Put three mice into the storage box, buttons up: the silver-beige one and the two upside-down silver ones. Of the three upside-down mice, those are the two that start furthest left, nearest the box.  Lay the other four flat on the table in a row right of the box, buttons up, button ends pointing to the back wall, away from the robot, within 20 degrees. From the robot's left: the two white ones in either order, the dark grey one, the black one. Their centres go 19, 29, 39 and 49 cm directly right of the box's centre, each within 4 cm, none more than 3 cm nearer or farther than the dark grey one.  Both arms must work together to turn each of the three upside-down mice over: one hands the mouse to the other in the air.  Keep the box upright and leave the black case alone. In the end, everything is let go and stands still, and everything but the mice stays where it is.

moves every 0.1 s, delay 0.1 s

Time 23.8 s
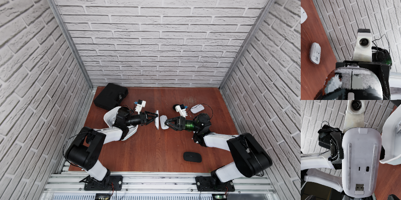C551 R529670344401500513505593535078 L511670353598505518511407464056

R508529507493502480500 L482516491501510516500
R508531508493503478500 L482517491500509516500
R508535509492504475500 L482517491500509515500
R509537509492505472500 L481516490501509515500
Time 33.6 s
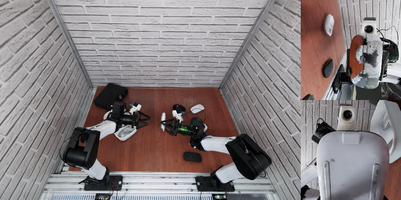C551 R522676345404505528507599509056 L502678351599514501514402488083

R498483496506499505500 L507471500507499489500
R499485497506499504500 L507475501506498490500
R500489498505499503500 L506478502505497490500
R500492498503500502500 L505483501505498492500
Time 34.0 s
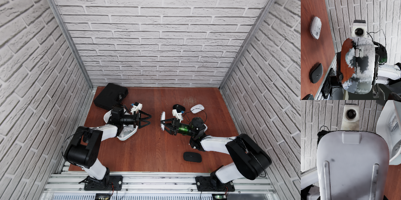C551 R521673344404500527504599513056 L505674350600505502505401489083

R500496498 L503484501506498494500
R500498499 L501484502508498496500
L500486501508499497500
L500489501507499497500
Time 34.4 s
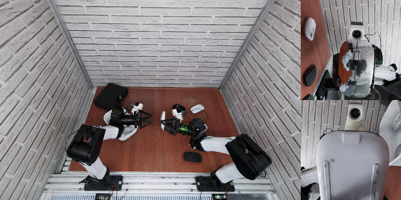C551 R521672344404499527503599515056 L506672350600501503501401489083

L500490501506499498500
L500492500505499498500
L500495500503500499500
L500497500
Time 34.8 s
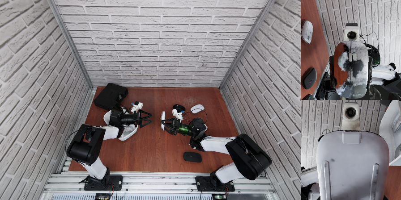C551 R521672344404498527502599515056 L506670350600499504499401485083

hold
hold
hold
hold
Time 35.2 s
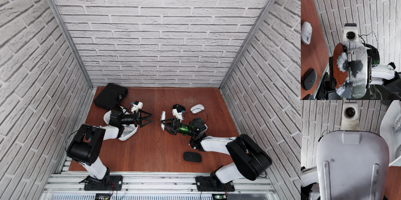C551 R521672344404498527502599515056 L506670350600498504499401484083

L512499500
L524499501
L537498503
L542498508500498501500
L530500511500496502500
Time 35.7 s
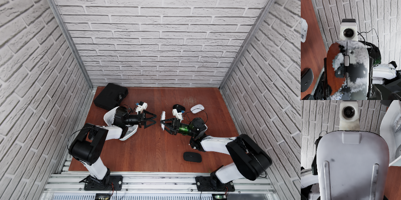C551 R521672344404498527502599515056 L516669348600498500498401484083

L521501511500496502500
L516503512500496502500
L511503510500496501500
L508503507
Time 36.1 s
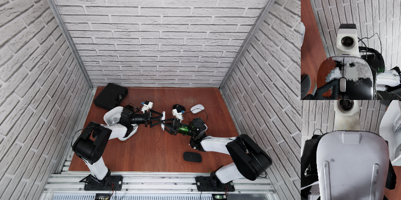C551 R521672344404499527503599515056 L522669349600499502499401484083

L503502506
L501501506
L501501505501499501494
L501501505501499501494
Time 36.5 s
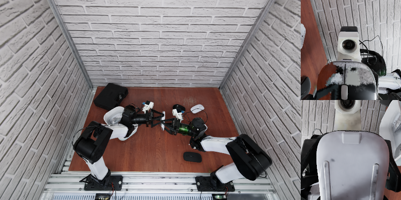C551 R521672344404499527503599515056 L523669350600499503500401484082

L501501504501500501488
L501500503501500501488
L500500502500500500488
L500500501500500500488
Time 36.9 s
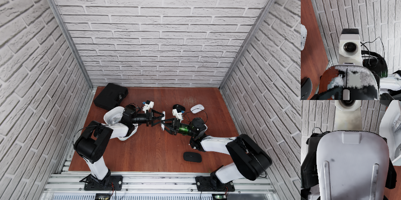C551 R521672344404499527503599515056 L523670351600500503501401484066

L499500500500500500488
L499498500500500500488
L499498500501500500488
L500498499501500499494
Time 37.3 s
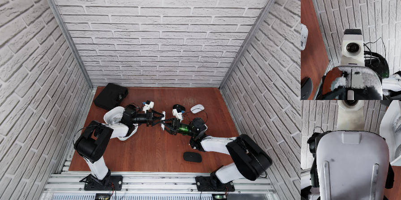C551 R521672344404498527502599515056 L523670351600500503501401484056

L500498499501500500494
R499500500500500500523 L500498499501500500494
R499500500500500500523 L499498500501500500504
R500500500500500500515 L499498500
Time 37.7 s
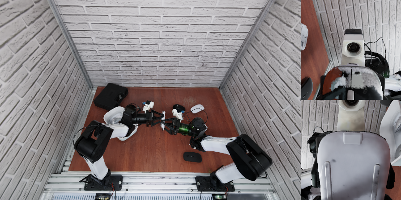C551 R521671344404498527502599515077 L523670351600501503501401484056

L500497499
L500497499
L500497499
R511502497 L487498500
R522503494499500498500 L476498499
R532508493496502494500 L468501500503502505500
R538514494492505489500 L465505498504504509500
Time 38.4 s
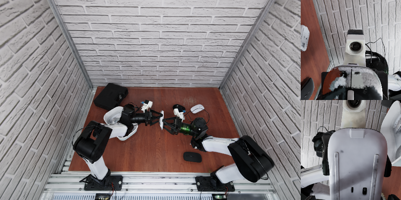C551 R525670344404498528502599516078 L519670353600501505502401483056

R534522495488506484500 L472509496504506511500
R531532496483507481500 L478512496503508512500
R529540498479507479500 L482514496502508512500
R529540501478508478500 L483515495501507512500
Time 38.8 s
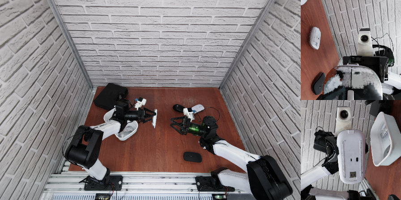C551 R537670344408512537517598510078 L510670355599512503512404476056

R530538502479510477500 L482515493501507512500
R531538500479511477500 L482514492501507512500
R533538499479511476500 L481514492501508512500
R534537499479512476500 L480517492501508513500
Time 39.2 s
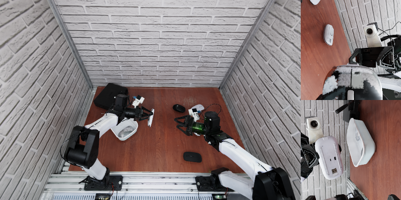C551 R544674346415533542533594494078 L505671357597522501522407470056

R534535499479512476500 L476524494500508516500
R535535498479512476500 L473530494499508519500
R536536498479512476500 L469531495500508523500
R536537497479512475500 L467531494501509525500
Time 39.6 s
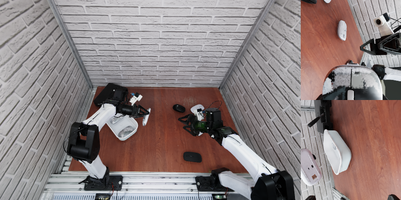C551 R553679348430555545550583477078 L498673360593537499534415460056

R536536497479512475500 L466529493502510526500
R537533497479513476500 L465530494501510526500
R538532497480513476500 L464530494501510526500
R539531496480514476500 L464529496501509527500
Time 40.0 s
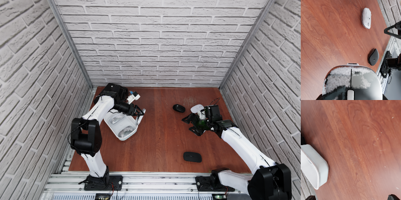C551 R563685350452577542564564456078 L488678363579562498552432448056

R539529496480513476500 L463528497501509527500
R540528496480514476500 L463527498502508527500
R540527495480514476500 L462527499502508526500
R541527494480515476500 L462527500502508527500
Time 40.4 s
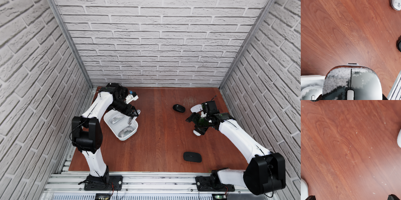C551 R571690352473590534569543442078 L478683365560580500562453437056

R541526493480515476500 L462527501502507527500
R541525492480515476500 L462526503502507527500
R532519490484512482500 L472521499499505519500
R528516489486510484500 L474520500499505518500
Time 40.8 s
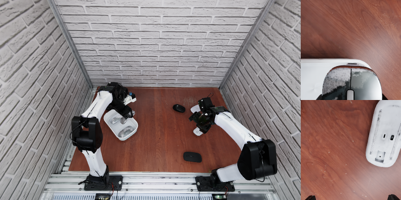C551 R579694354493597525569523431078 L469687368541591503567473431056

R525513488487509486500 L476519500499504516500
R523513490487509487500 L477518500500504516500
R519512490489507490500 L483516498498503512500
R517511488490506491500 L485516497498502510500
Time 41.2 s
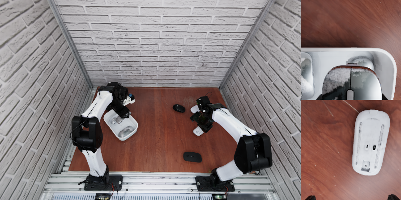C551 R583696354505598518566510425078 L462689370525597507566488426056

R515509488491505492500 L487516496497502509500
R513509489491505493500 L487517495497502509500
R512509489491504493500 L488517494497502509500
R512509489491504494500 L490516493496501507500
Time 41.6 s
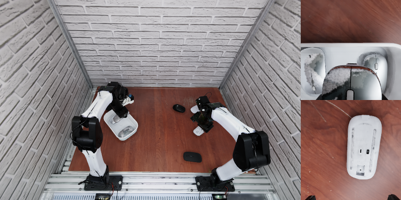C551 R585697354509598516564507424078 L458691371517598510565496424056

R511508488492504495500 L490515493496501507500
R510508489492503495500 L490514494497501507500
R509508488493503496500 L492514492496501506500
R509508489493503496500 L494513491495500504500
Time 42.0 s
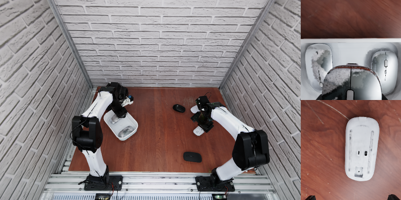C551 R585697354510598516564506423078 L456692372512599511564501423056

R508508488493503496500 L496511491495500502500
R508508488493503496500 L498510490495499501500
R507507490493502496500 L499510490495499501500
R505505492495501497500 L499510489494499501500
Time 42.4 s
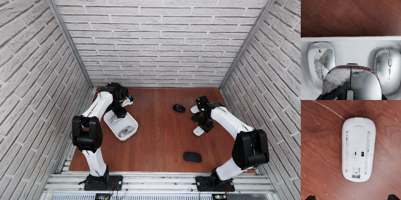C551 R586698353513598512563502422078 L455693372510599511564502423056

R503502495497501498500 L499508491495499501500
R501500498 L499505493496499500500
L500505494496499500500
L500504496
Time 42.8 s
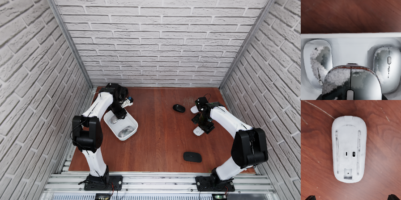C551 R587699352515598509562498421078 L455694371510599509564501423056

L500503498
L500503499
L500502500
hold
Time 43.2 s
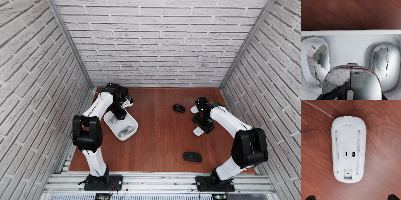C551 R587699352515598509562498421078 L455694370510599507564500423056

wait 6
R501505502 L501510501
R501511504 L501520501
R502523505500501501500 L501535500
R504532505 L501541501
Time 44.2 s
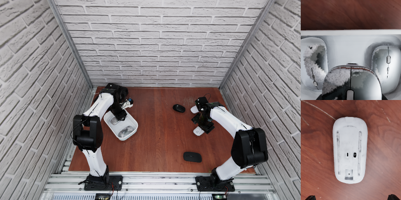C551 R587700353514598511562499421078 L455699369509599505564498424056

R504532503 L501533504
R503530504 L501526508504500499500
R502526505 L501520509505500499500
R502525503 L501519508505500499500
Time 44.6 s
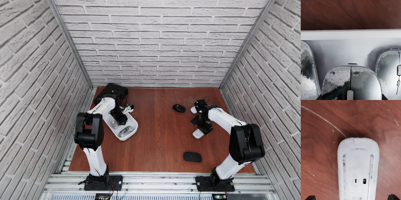C551 R589707354515598509560498420078 L455709368509599504564497424056

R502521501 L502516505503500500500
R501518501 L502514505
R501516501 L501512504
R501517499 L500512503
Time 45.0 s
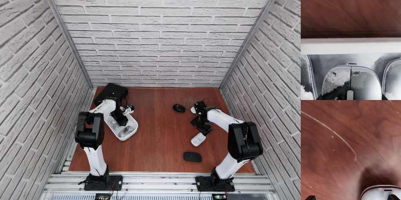C551 R589712355515598510560499420078 L455713369509599506565499424056

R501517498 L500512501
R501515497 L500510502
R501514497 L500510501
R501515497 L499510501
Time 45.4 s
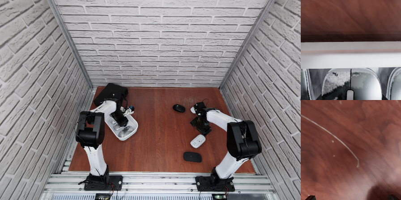C551 R590715356515598511560499420078 L455716370510599507565499424056

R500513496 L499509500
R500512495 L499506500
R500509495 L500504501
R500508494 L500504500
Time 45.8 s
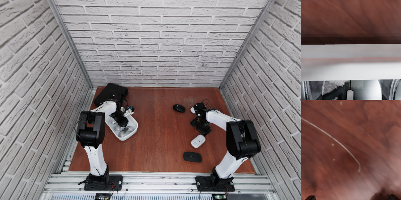C551 R590716356515598511560500420078 L455718370510599507565499424056

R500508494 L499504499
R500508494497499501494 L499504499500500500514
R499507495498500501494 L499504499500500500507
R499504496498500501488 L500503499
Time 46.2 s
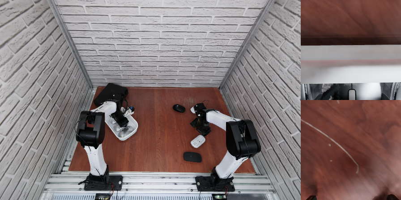C551 R590718355515598510560499420073 L455718369510599507565499424066

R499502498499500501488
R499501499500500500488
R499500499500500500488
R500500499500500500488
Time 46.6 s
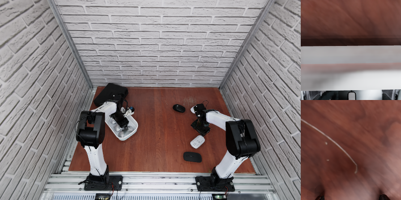C551 R590718355514599509560498420055 L455719370510599508565500424063

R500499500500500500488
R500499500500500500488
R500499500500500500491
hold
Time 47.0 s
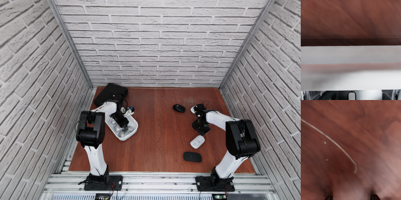C551 R590718355514599509560498420038 L455719370510599508565500424063

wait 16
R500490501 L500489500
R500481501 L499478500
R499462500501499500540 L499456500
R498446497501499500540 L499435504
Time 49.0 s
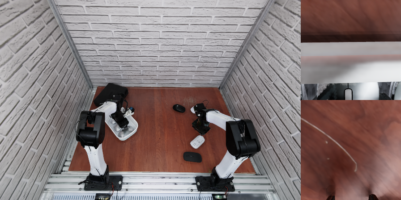C551 R590717355514599508560498420047 L455718368509599505565498424063

R494448485501498500523 L503427501505502498521
R489458473 L505428494506503496521
R487473461496498499500 L507437486504505495511
R483486455495497499500 L512451480505508491500
